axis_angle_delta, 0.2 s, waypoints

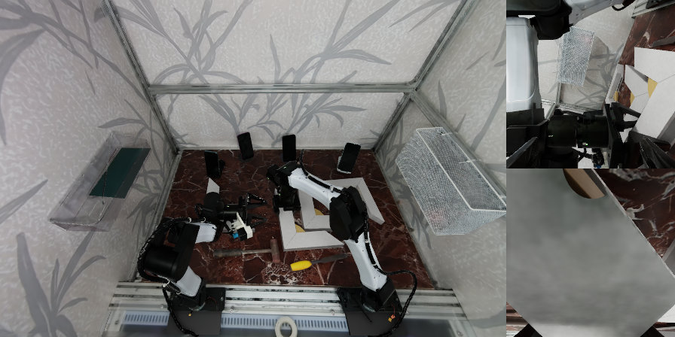R 312 -34 59, -22 -1 -98, 7 -100 -1, 59. L 257 63 195, 1 -100 0, -25 -1 -97, 91. Camera -89 80 892, 62 3 -79, 1 -100 -3

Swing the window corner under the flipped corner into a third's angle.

right position: -0.2 -0.2 0.0; rotation: -0.22 0.88 -0.42 1.3; gripper: 4.4
left position: 0.0 0.0 0.0; rotation: 0.22 0.88 -0.42 0.6; gripper: 9.1
